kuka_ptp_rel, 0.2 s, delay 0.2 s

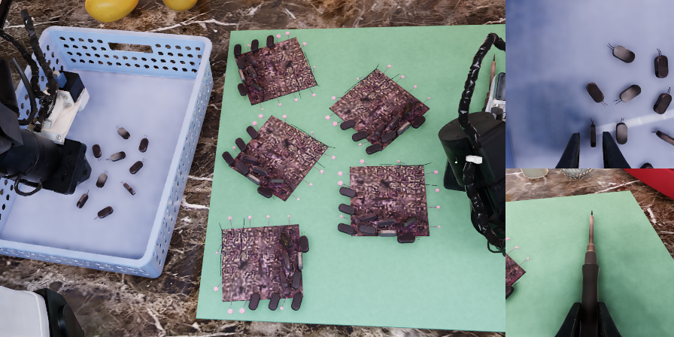R joints 37 100 21 36 37 30, 317 -187 17, 82 -12 -56, -15 -99 -1, 15. L joints 17 82 35 -25 10 31, 263 358 28, 34 -9 -94, -24 -97 0, 23. Camera -121 -3 736, 48 14 -87, 7 -99 -12

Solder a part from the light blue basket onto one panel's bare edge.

R: PTP_REL {A1 0.12, A2 -0.80, A3 0.35, A4 -1.78, A5 0.17, A6 0.02}
R: GRIP(0.0)
L: PTP_REL {A1 -0.11, A2 -0.10, A3 0.05, A4 -0.13, A5 -0.28, A6 0.10}
L: GRIP(22.4)
